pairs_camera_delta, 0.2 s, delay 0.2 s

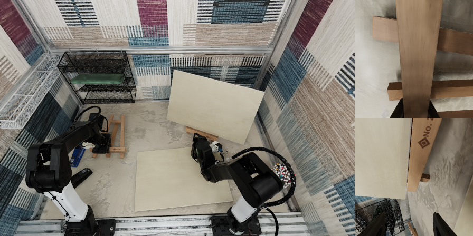R 95 115 926, -16 -47 87, -6 88 46, 59. L -368 166 937, 5 52 86, 3 -86 51, 23. Camera 879, -1 -63 -78

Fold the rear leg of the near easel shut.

R: position x=+45 y=-14 z=+51 rotation rx=-1.7 ry=+11.6 rz=+12.4 grip=+5 | L: position x=-6 y=+23 z=-2 rotation rx=-4.7 ry=-2.3 rz=-0.7 grip=-23
